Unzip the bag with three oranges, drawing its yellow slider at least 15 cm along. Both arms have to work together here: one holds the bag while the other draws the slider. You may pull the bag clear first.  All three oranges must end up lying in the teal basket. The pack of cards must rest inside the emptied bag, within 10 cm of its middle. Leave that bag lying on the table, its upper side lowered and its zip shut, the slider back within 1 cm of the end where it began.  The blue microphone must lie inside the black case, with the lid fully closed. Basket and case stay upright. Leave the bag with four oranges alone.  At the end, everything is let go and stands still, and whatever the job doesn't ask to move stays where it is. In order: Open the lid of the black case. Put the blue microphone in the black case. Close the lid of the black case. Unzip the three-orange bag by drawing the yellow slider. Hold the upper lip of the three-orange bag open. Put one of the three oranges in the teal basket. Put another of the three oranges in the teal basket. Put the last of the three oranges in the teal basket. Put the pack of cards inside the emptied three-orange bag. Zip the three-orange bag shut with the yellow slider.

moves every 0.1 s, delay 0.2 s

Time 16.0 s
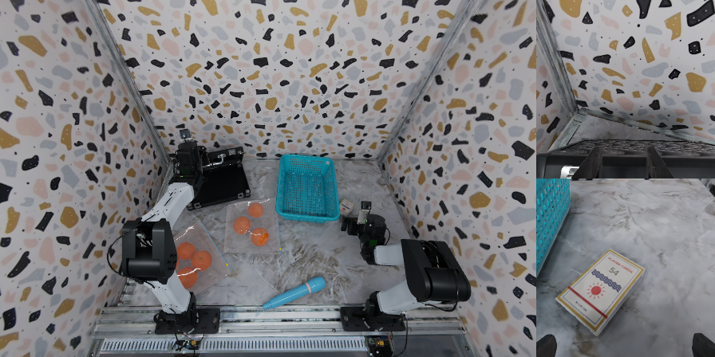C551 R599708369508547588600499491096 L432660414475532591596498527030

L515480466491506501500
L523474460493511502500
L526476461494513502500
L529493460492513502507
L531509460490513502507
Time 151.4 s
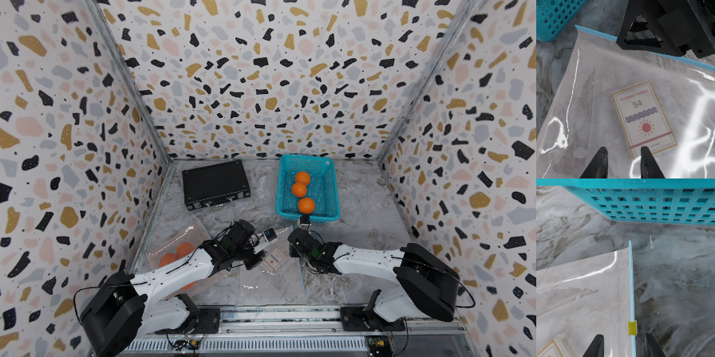C551 R532711342479575563597521507029 L503699326560574530543502410022

R502508504 L493514492496501503500
R502506502 L493514492497501503500
R503503501 L493514492496501503500
R503504501 L493514492496501503500
R504504500 L493514492496501503500
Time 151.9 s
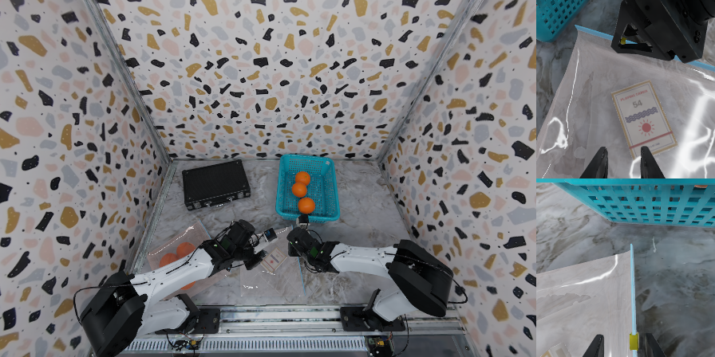C551 R531712343479574563597522507029 L503699326560574530543502410022

R504504500 L493514492496501503500
R504504499 L493514492496501503500
R503504499 L493514492496501503500
R503504498 L493514492497501503500
R503504498 L493514492496501503500
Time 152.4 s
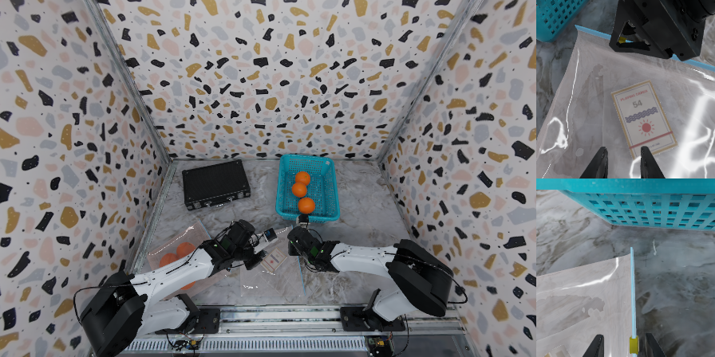C551 R531712344479574563597522508029 L503699326560574530543502410022

R503504498 L493514492496501503500
R502502499 L493514492496501503500
L493514492496501503500
L493514492496501503500
L493514492496501503500
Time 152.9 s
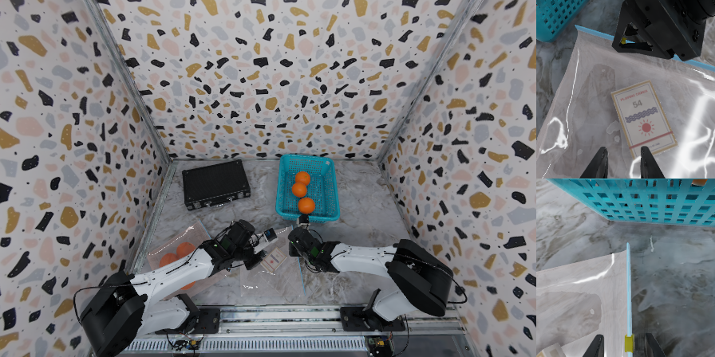C551 R532713343479575563598521508029 L503699326560574530543502410022

R500500500500500500471 L493514492496501503500
R500500500500500500471 L493514492496501503500
R500500500500500500490 L493514491496501503500
R497499499500499501495 L493514491496501503500
R497499499500499501495 L493513492497501503500
R497499499500499501495 L493513492497501503500
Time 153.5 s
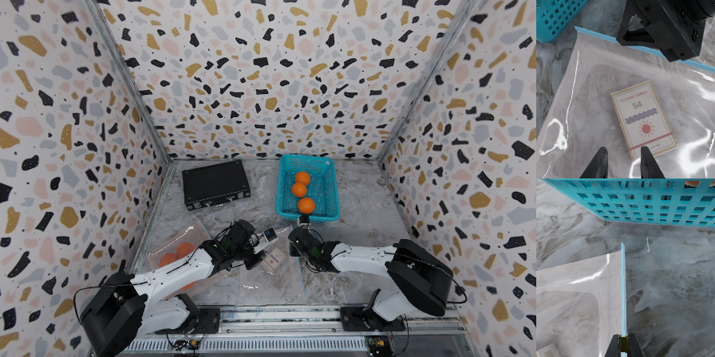C551 R533713343480575563598520507006 L503699326560574530543502410022

R499498487 L493513492497501503500
R501496474 L493513492496501503500
R503496461 L493512492496501503500
R504496454 L493512492496501503500
R503495464 L493512492497501503500
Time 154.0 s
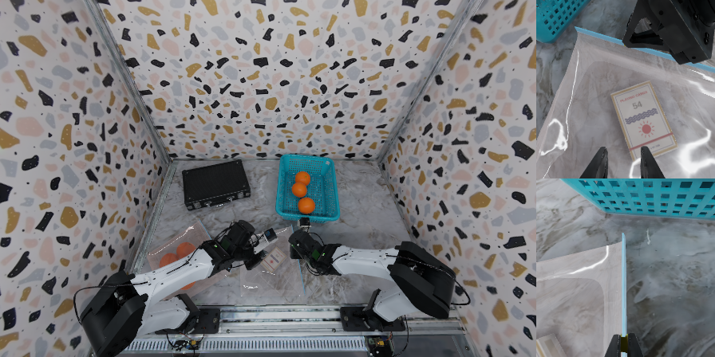C551 R534714338480575563598519509006 L503699326560574530543502410022

R503495465 L493512492497501503500
R503495463 L493512492496501503500
R503495464 L493512492496501503500
R503495462501502499495 L493512492497501503500
R503495460501502496495 L493512492497501504500
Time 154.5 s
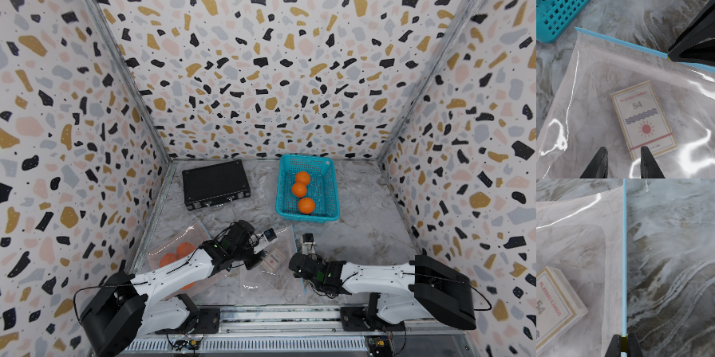C551 R535714322480575563598518509006 L503699326560574530543502410022

R504494464501503496495 L493512492497501504500
R504493464501503495495 L494512492497501503500
R504494462501503494495 L494512492496501503500
R504493464502503494495 L494512492496501503500
R504493468502504495495 L494512492496501503500
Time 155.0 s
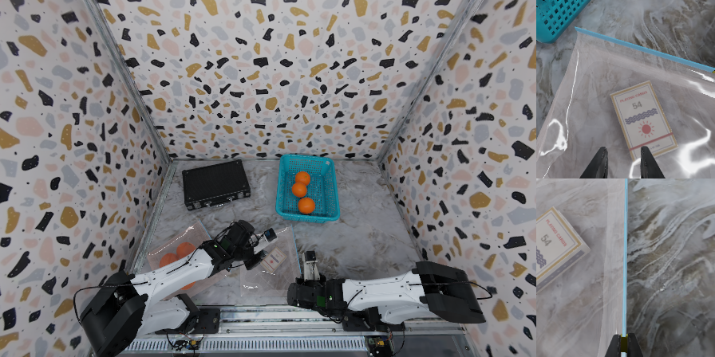C551 R537714307485576563599511511005 L503699326561574530543502410022

R503493477502504497495 L493512492497501504500
R502493484502504498495 L493512492497501504500
R501492492502503499496 L493512492497501503500
R501492496 L493512493497501504500
R501493498502501500522 L492512493497500504500
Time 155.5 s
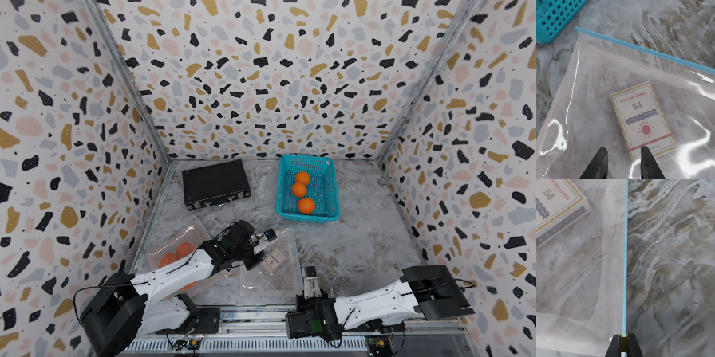C551 R537714297490576564599506508005 L504699326561573529541501409022

R500493499502500500522 L492513494497500504500
R500493499502500499516 L492513494497500504500
R501493501 L492513494497500504500
R503494502503501498500 L492513494497500504500
R505497503503501498500 L492513494497500504500
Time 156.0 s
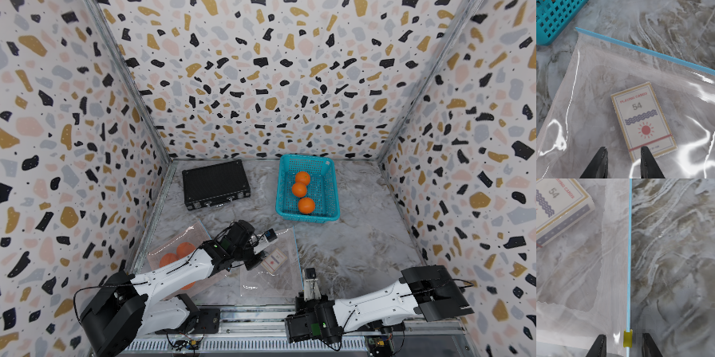C551 R536713296489577563599507508026 L504699326562573529541501409022

R508480489503501498500 L492490494497500504500
R508463475 L492468494497500504500
R506466478 L492469494497499504500
R509479492502503499500 L496473497
R515494506503504497500 L501479501503500497500
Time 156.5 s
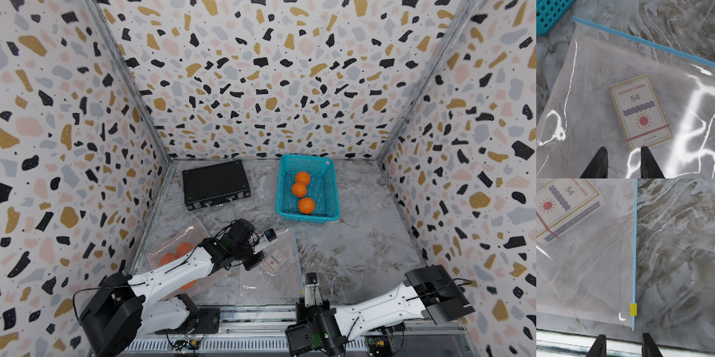C551 R534705287486576563599508512026 L501697324556579524542499409022

R511498507502503497500 L505480504504500495500
R507499505 L508477507506500494500
R505499504 L510475509507500493500
R504499504 L510477509507500493500
R502499503 L508482507505500494500
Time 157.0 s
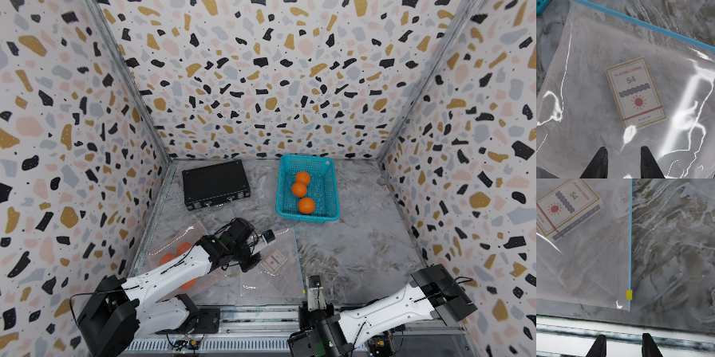C551 R537703288490576564599505508026 L499696322554581523542498409022

R502500503 L505490505503500496500
R502501502 L504495503502500498500
R501501501 L503497502
L502498501
hold
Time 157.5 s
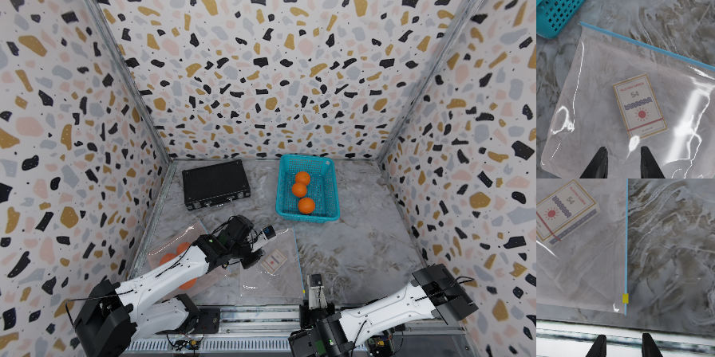C551 R538703289491575565600505508026 L501692324557578527542500409022

hold
hold
hold
R504478502 L498481501
R508456505499499499500 L495461502
R516449512496499498524 L492460502500496500511
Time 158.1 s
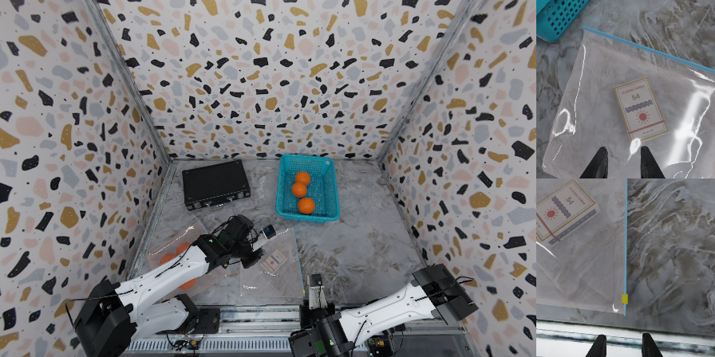C551 R539703289491575565600505508026 L501691324557577527542501409022

R523454517493499496524 L486474500498492501511
R534468519492498491513 L480495496495489503505
R527483510492496490500 L482506497494490505500
R524483507491494491521 L481502502495488504513
R523482509489494492521 L481496505497486503513
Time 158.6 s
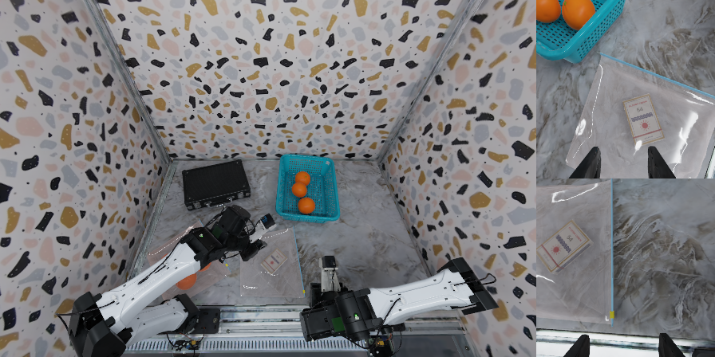C551 R547685297492578562600507504049 L500677326559574533548501412032

R525478512488495494511 L480492506498485502507
R519481507489494496500 L482494505498487502500
R508490498492493496500 L479494506498485502513
R499497493494493496500 L478494507498484503513
R495500493495494498500 L477493508498484503507
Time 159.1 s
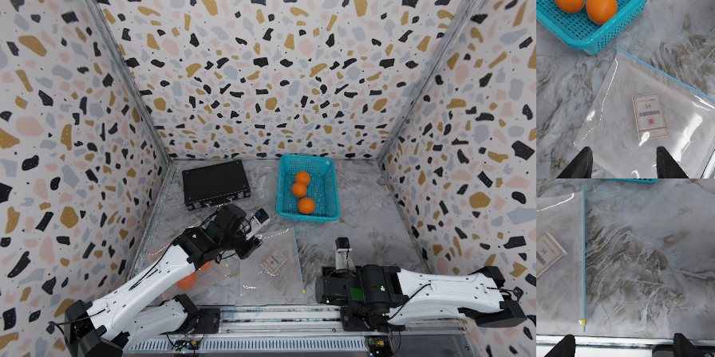C551 R557678303497583555600502503069 L496672328554574540560500420050

R493499494496496500500 L482496506498488502500
R493498494496497502500 L483499505498489503513
R493498494496497502500 L484501503498490503513
R493498495497498502500 L485499503498490503507
R495499497 L485498503499491502500
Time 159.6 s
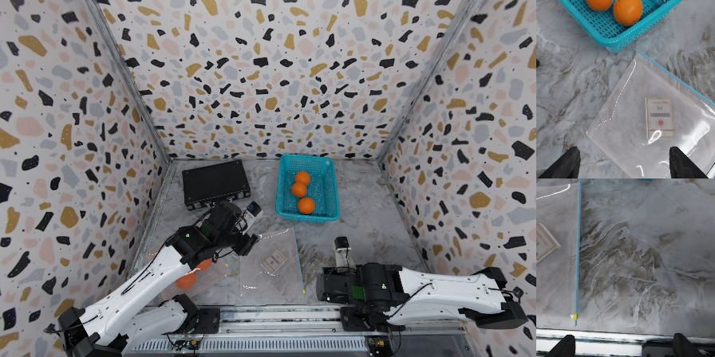C551 R557679302498585553600499507069 L492669330548574547570500429069

R497500498 L485498504499491502500
R498500499 L485499504498491502500
R498500500 L486499503498492503500
L489501502498494503500
L491504501498495503500
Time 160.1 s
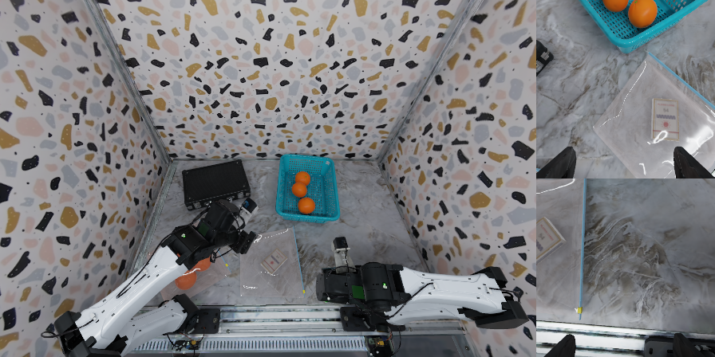C551 R556679301496586551600499508069 L489666332545573552576499435069

L492506500498496503500
L492506500498497503500
L493506500498498503500
L493506500499498503500
L494505500499498503500
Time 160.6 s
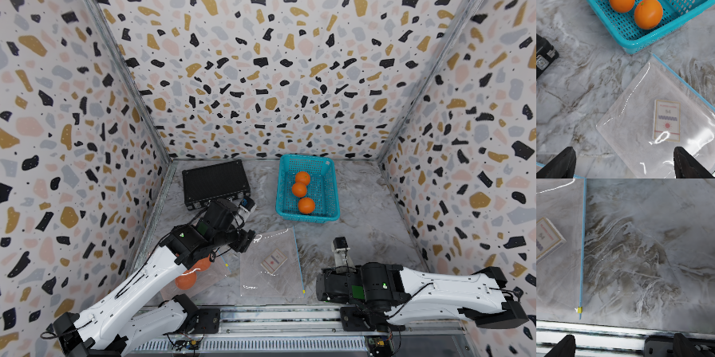C551 R556679301497586551600499508069 L488665332544573552578499437069

L496504500
L498504500
L499503500
L500502500
L500502500
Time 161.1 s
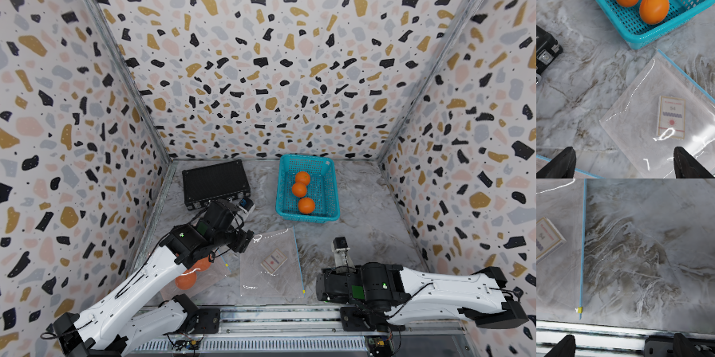C551 R556679301496586551600499508069 L486666332541575553579500438069

L500502500
hold
hold
hold
hold
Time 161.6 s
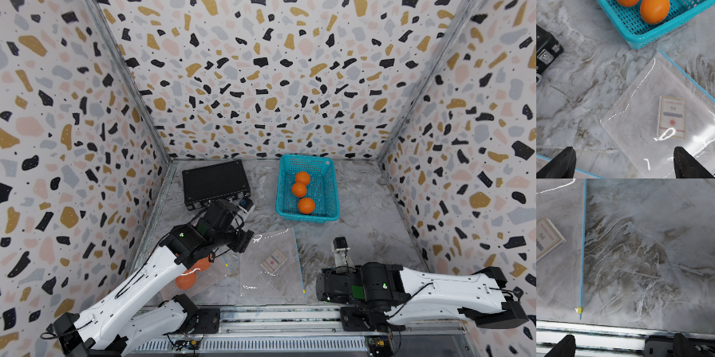C551 R556679301496586551600499508069 L486666332541575553579500438069

hold
hold
hold
hold
hold
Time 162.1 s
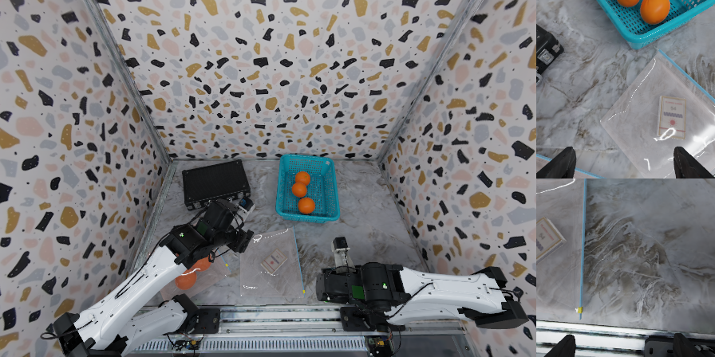C551 R556679301496586551600499508069 L486666332541575553579500438069

hold
hold
hold
hold
hold
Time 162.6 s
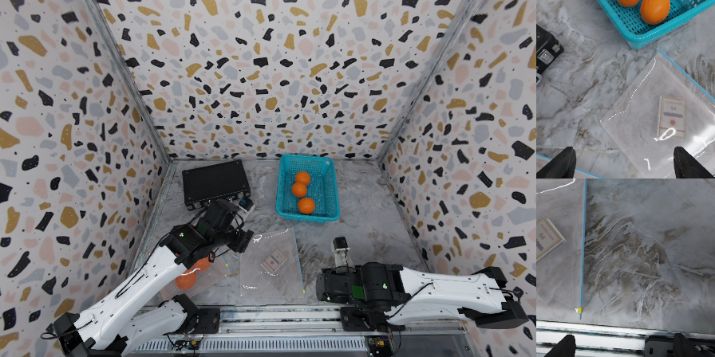C551 R556679301496586551600499508069 L486666332541575553579500438069

done
